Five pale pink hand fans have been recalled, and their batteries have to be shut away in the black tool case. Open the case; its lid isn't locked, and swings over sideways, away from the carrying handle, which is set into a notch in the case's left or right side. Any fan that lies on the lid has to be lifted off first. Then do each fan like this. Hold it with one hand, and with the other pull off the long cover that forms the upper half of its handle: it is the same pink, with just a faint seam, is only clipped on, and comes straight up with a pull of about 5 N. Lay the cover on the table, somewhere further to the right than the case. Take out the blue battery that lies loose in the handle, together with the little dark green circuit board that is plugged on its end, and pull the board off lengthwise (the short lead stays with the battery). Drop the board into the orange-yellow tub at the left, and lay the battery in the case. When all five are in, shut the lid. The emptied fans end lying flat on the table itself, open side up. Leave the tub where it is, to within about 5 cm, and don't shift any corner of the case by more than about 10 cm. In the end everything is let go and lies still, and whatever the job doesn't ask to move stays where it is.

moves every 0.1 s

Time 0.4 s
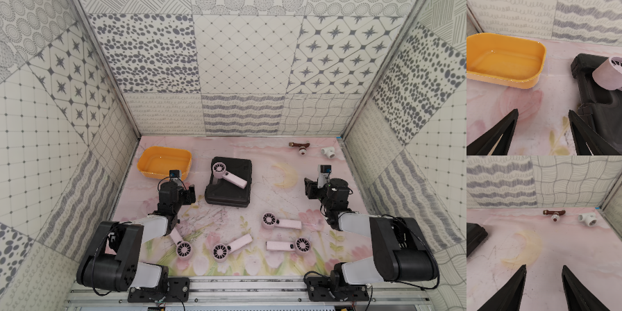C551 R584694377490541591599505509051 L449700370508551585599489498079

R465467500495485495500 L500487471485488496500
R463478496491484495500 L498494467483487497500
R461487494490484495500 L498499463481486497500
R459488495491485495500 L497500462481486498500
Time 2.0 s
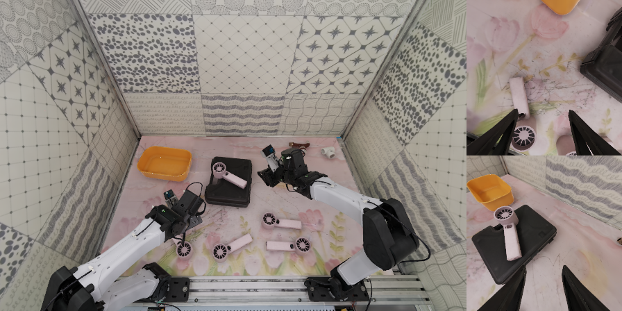C551 R530683379452562562578498563051 L454697329490590542588488547079

R455502497495485495500 L495499459486485498500
R455504496494485495500 L497500458485485498500
R458507496494486495500 L497501460486486498500
R463507495495487496500 L497501464487487498500
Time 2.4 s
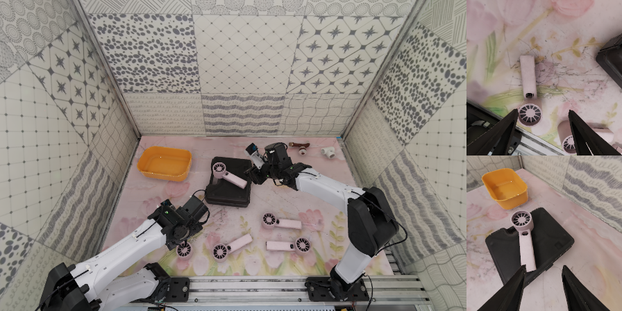C551 R516684380447567552569498572051 L455698318489595529581492558079

R470507494495488496500 L496501469488489499500
R481505494496491497500 L496499478491492500500
R483504495497493497500 L496499481493493500500
R484504495498493498500 L497499483494494500500
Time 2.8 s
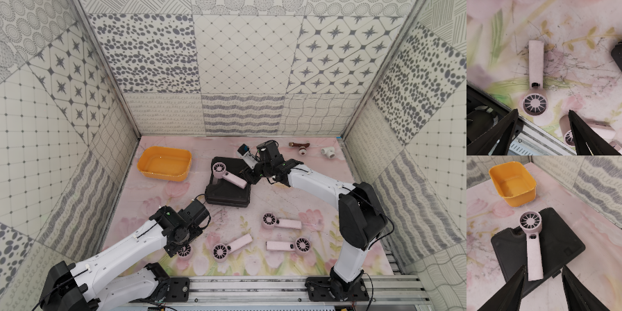C551 R510685379445569546564499577051 L455699313489597521577494564078

R483504496498493498500 L497499483494495501500
R484504496498493498500 L496499484494496501500
R486503497498494499500 L495499485494496502500
R486502497498494499500 L495500485494497502500
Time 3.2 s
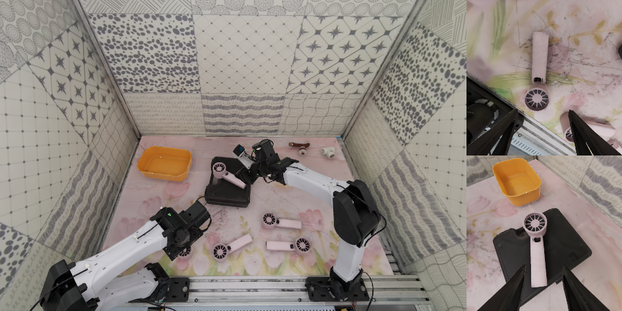C551 R507687379444571543561499580051 L456699311490598518574495567078

R486502496498494499500 L495500485494497502500
R485502496498494499500 L495500485494497502500
R488502495498495499500 L494500487495498502500
R491502496499496499500 L493500489496499503500
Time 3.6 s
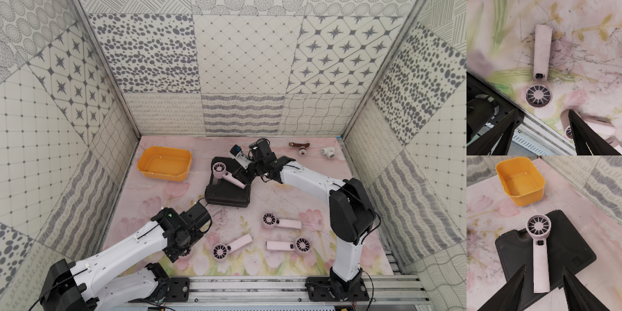C551 R504687379443571541558499581051 L457699309491598515573496569078

R494501496499497499500 L492499491496499503500
R495500497 L492499491496499503500
R495500497 L492499491496500504500
R495500497 L492499491497500504500
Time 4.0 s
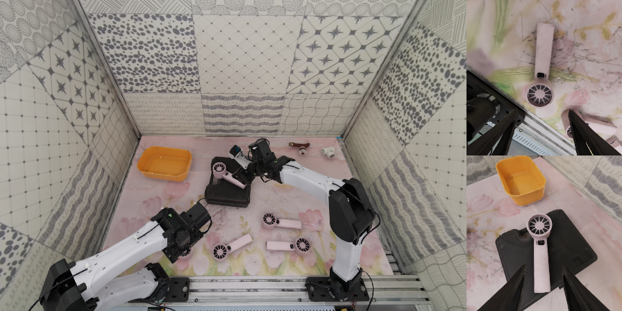C551 R504687379444572541558499582051 L456699308491599514573497569078

R495500497 L493499493497499503500
R497501498 L495499496
R499501499 L497499498
hold
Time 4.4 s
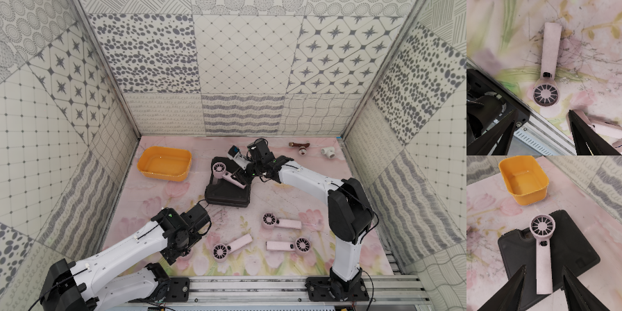C551 R503687378443572539556500583051 L455699306488599511572501569078

hold
L501499501
L502499502
L502499502
L501499502
L502499501
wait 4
R494509504500499500500 L501512501
